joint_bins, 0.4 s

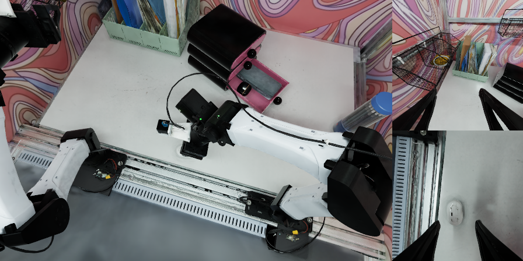R joints 66 89 57 -38 -11 -29, 108 17 78, -3 40 -92, 99 11 1, 59. L joints 26 35 68 -50 11 3, 198 362 387, 93 23 -27, 24 -97 0, 72. Camera -96 -66 696, 38 10 -92, 28 -96 0

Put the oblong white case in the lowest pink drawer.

127 128 126 130 128 127 161 128 128 128 128 128 128 192
